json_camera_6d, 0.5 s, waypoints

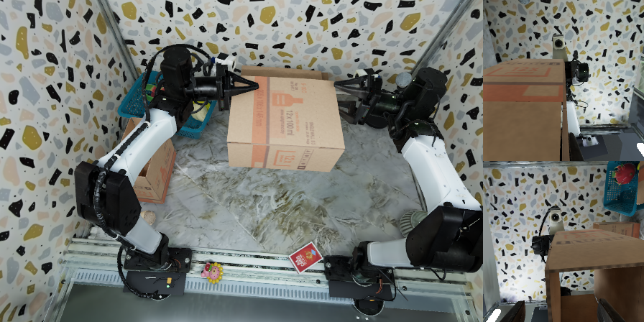R 234 -164 649, -96 -25 16, -1 54 84, 60. L 28 -182 646, 100 -4 3, 1 -50 -86, 2. Camera 859, 1 -52 -86
{"right": {"position": [0.234, -0.164, 0.649], "rotation": [0.296, -0.800, 0.521, -0.006, 0.544, 0.839], "gripper": 0.060}, "left": {"position": [0.028, -0.182, 0.646], "rotation": [-0.047, -0.863, 0.504, 0.008, -0.505, -0.863], "gripper": 0.002}}

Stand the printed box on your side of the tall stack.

{"right": {"position": [0.216, -0.172, 0.640], "rotation": [0.272, -0.822, 0.500, -0.003, 0.519, 0.855], "gripper": 0.060}, "left": {"position": [0.027, -0.182, 0.644], "rotation": [-0.047, -0.859, 0.509, 0.013, -0.510, -0.860], "gripper": 0.000}}
